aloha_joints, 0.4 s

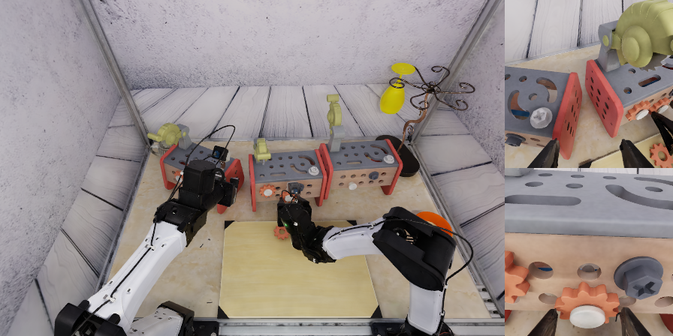R joints 53 112 52 32 42 20, 378 -5 90, 94 10 -34, 10 -99 0, 51. L joints -19 65 51 -17 -1 0, 350 186 239, 82 -28 -50, -32 -95 0, 50. Camera -125 94 848, 65 2 -76, 1 -100 -2
[-0.324, 1.137, 0.891, -0.305, -0.009, -0.008, 0.53, 0.921, 1.953, 0.899, 0.558, 0.732, 0.350, 0.54]

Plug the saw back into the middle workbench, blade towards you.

[-0.324, 1.137, 0.891, -0.305, -0.009, -0.008, 0.53, 0.920, 1.953, 0.900, 0.558, 0.734, 0.350, 0.12]
